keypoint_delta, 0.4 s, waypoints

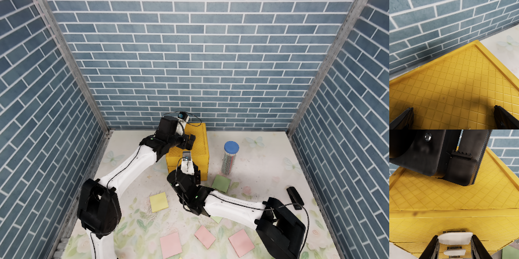R -30 695 444, -3 33 94, 100 -1 3, 37. L -47 652 576, 38 58 72, 88 0 -47, 93. Camera 888, 0 73 68, 100 0 0

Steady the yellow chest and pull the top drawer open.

R505503453512499500489500499 L497511495496511496495510494
